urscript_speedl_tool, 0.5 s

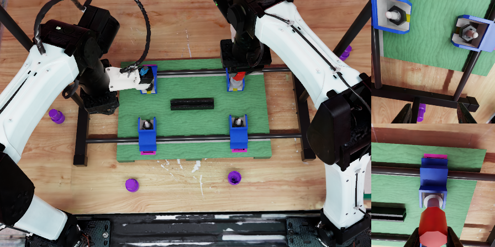R 106 724 373, -2 100 -1, 100 2 7, 30. L -201 713 299, 0 100 0, 24 0 -97, 49. Camera 846, -3 95 32, 100 3 0

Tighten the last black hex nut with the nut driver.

speedl(in_tool([0.004, -0.008, 0.003, 0.01, 0.01, 1.97]), a=5) # right
rq_move(206) # right
speedl(in_tool([0.000, 0.000, 0.000, 0.00, 0.00, 0.00]), a=5) # left
rq_move(120) # left
